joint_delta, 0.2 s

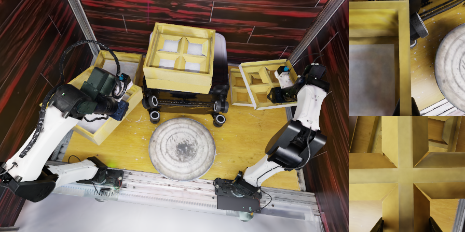R joints -28 99 91 -59 -18 -35, 381 -439 196, 46 11 -88, 20 -98 -2, 46. L joints -31 64 82 -78 1 -6, 210 180 287, 42 -26 -87, -43 -90 6, 8. Camera -132 -25 914, 46 3 -89, 8 -100 1

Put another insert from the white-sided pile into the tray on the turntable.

R485472492481473477494 L389438497521411499492
